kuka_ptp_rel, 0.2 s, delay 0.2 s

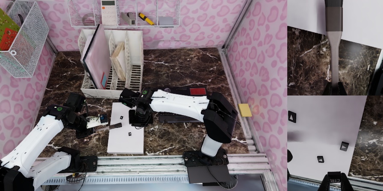R joints 60 98 73 -57 -8 59, 148 3 106, -6 20 -98, 2 -98 -20, 16. L joints -17 57 38 -64 14 60, 136 215 91, 3 -28 -96, -98 -19 2, 10. Camera -137 -27 875, 50 0 -87, -4 -100 -2

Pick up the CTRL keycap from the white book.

R: PTP_REL {A1 -1.56, A2 0.34, A3 -0.40, A4 1.53, A5 -1.99, A6 -2.39}
R: GRIP(9.4)
L: PTP_REL {A1 -3.97, A2 2.78, A3 1.47, A4 2.39, A5 -0.68, A6 -4.89}
L: GRIP(0.0)
